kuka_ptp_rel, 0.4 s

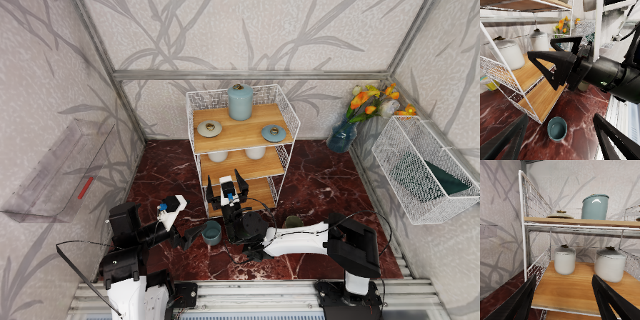R joints 73 108 64 69 55 -23, 270 111 328, 93 26 25, 26 -97 3, 79. L joints 15 28 41 -51 63 35, 168 196 277, 58 -76 -29, -80 -61 0, 94. Camera -118 66 880, 63 -1 -77, -1 -100 1

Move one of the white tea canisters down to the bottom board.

R: PTP_REL {A1 -0.01, A2 5.27, A3 3.22, A4 5.30, A5 1.33, A6 -3.04}
R: GRIP(80.1)
L: PTP_REL {A1 0.66, A2 0.54, A3 0.44, A4 -1.13, A5 0.42, A6 1.34}
L: GRIP(94.9)
